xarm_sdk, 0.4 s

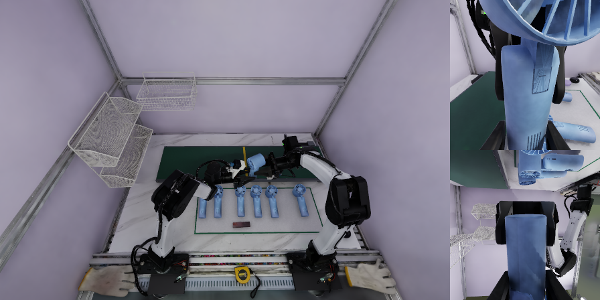R 327 -83 214, -8 96 -27, -99 -10 -5, 35. L 328 -70 167, 10 -99 2, -99 -10 -2, 35. Camera -118 64 894, 63 -1 -78, -1 -100 1
right.set_servo_cartesian([326.5, -83.4, 213.7, -170.2, 74.0, -75.1])
right.set_gripper_position(320)
left.set_servo_cartesian([327.7, -69.6, 166.5, -54.2, -88.2, 150.2])
left.set_gripper_position(326)

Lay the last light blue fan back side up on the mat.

right.set_servo_cartesian([326.4, -87.7, 214.0, -170.1, 74.0, -75.0])
right.set_gripper_position(517)
left.set_servo_cartesian([329.4, -66.9, 166.5, -54.2, -88.3, 150.7])
left.set_gripper_position(199)
